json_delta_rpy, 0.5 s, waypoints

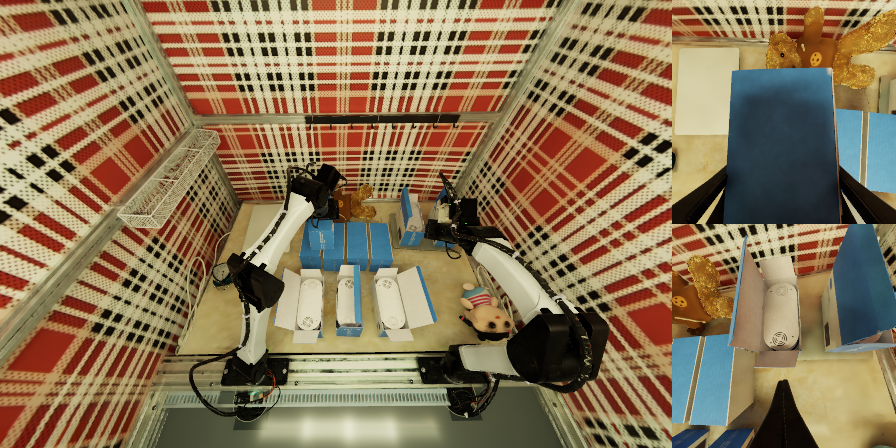R 407 -292 207, 68 4 -74, -10 -99 -14, 0. L 447 107 246, 48 2 -88, 5 -100 1, 81. Camera -50 53 799, 63 0 -77, -1 -100 -1

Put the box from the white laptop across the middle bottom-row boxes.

{"right": {"position": {"x": -0.2, "y": -0.1, "z": -0.3}, "rotation": {"roll": 0.0, "pitch": 0.1, "yaw": 0.0}}, "left": {"position": {"x": -3.5, "y": -69.0, "z": 0.0}, "rotation": {"roll": -0.6, "pitch": -3.4, "yaw": -5.0}, "grip": 0.82}}
